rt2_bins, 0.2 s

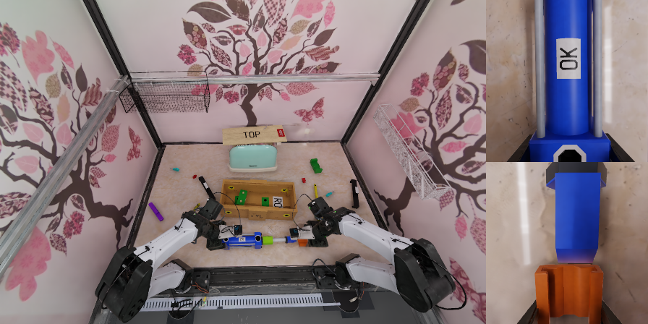R 142 -203 21, -1 25 -97, 100 1 -1, 45. L 144 148 45, 0 -42 -91, -100 0 0, 54. Camera -128 71 888, 64 -1 -77, -2 -100 -1

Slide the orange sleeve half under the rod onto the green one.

0 129 132 127 128 128 127 161 128 128 128 128 128 128 136
